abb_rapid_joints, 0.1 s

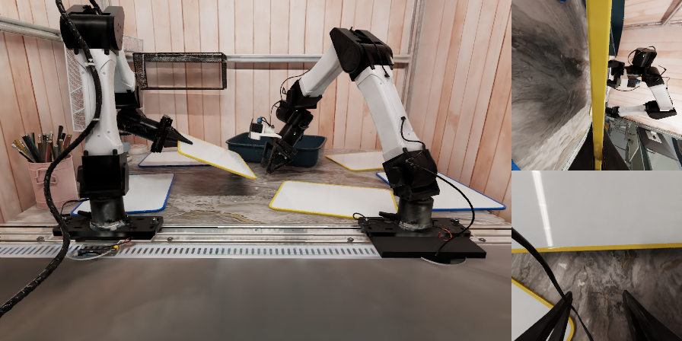R joints 27 124 90 -47 -35 -73, 346 -24 42, -16 57 -80, 98 21 -4, 70. L joints 11 99 56 -46 67 -2, 307 204 120, 17 -90 -40, 10 -38 92, 6. Camera -591 5 314, 96 1 -29, 1 -100 0
T_ROB_R: MoveAbsJ [26.8,124.3,89.6,-47.3,-35.0,-72.6], vmax, fine, tool0;
T_ROB_R: g_MoveTo 69.7;
T_ROB_L: MoveAbsJ [10.7,99.2,55.9,-46.2,67.3,-1.7], vmax, fine, tool0;
T_ROB_L: g_MoveTo 5.8;

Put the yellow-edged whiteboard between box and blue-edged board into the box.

T_ROB_R: MoveAbsJ [25.8,121.4,91.6,-50.6,-34.4,-74.0], vmax, fine, tool0;
T_ROB_R: g_MoveTo 70.4;
T_ROB_L: MoveAbsJ [11.1,98.7,56.9,-47.8,68.5,-0.6], vmax, fine, tool0;
T_ROB_L: g_MoveTo 0.0;
